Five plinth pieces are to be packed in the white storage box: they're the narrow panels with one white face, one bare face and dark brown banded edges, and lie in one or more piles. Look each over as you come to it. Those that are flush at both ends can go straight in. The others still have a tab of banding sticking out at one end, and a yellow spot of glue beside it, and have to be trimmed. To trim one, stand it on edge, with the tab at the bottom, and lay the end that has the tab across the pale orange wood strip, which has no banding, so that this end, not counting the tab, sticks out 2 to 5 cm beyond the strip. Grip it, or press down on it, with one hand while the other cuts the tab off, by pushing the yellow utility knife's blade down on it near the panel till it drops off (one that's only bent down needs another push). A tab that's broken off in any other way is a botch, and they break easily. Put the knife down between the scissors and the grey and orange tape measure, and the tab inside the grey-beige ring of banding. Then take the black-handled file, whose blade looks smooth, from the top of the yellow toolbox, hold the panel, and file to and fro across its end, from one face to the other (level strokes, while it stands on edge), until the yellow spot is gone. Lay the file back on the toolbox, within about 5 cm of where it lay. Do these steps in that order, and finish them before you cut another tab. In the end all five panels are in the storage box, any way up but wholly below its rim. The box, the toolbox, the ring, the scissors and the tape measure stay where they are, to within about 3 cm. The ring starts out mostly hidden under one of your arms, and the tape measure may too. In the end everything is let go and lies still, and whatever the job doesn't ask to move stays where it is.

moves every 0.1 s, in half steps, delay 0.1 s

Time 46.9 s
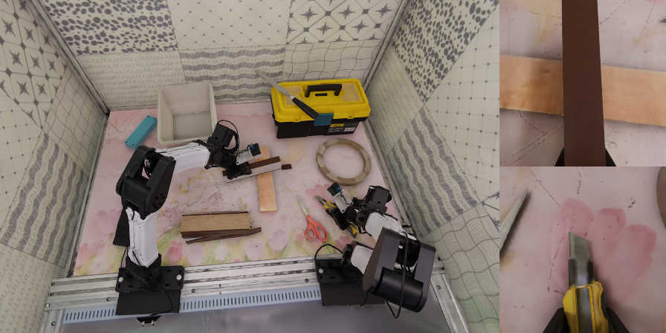C559 R576730345464577553579495562033 L504720378563576515523500403022

R473500485497494515490
R472500484497494515490
R474500482497494515490
R475500484497494515490
R475500484495494514490
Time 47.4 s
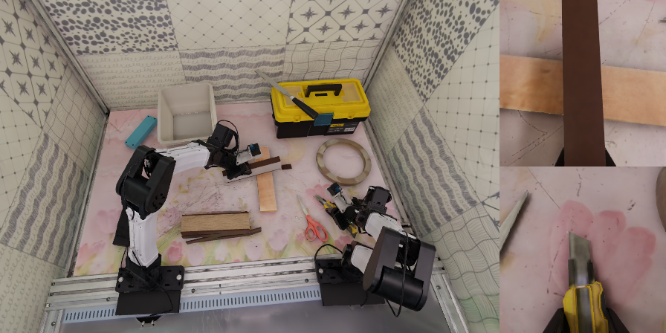C559 R575730345462576553578496562033 L504720378563576515523500403022

R479500486497494512490
R485500491498496507490
R492500493
hold
hold
